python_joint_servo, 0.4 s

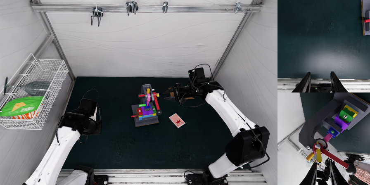R joints 13 93 88 -48 -44 85, 364 -101 267, 27 77 -57, -73 -23 -65, 24. L joints -12 60 60 -70 -4 -12, 214 272 180, 34 0 -94, 1 -100 0, 40. Camera -121 56 877, 64 -1 -77, -1 -100 1
right.servo_j([0.225, 1.617, 1.532, -0.835, -0.761, 1.484])
right.gripper.move(0.024)
left.servo_j([-0.214, 1.046, 1.047, -1.223, -0.071, -0.208])
left.gripper.move(0.040)

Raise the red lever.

right.servo_j([0.182, 1.561, 1.506, -0.754, -0.830, 1.163])
